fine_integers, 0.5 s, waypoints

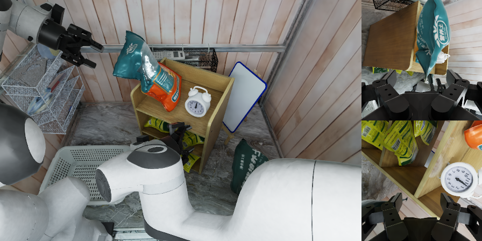R 239 -84 352, 66 -57 -49, 65 11 75, 63. L 447 214 525, 1 -81 -59, -18 -58 79, 82. Camera -120 -48 890, 63 -2 -78, -2 -100 0
23918,-8423,35209,16061,13414,1982,6273,44707,21410,52541,21976,-1888,1143,8211

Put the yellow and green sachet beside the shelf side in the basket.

23071,-4802,28416,15099,12355,3357,5354,47339,19304,54252,21395,-2041,870,8500
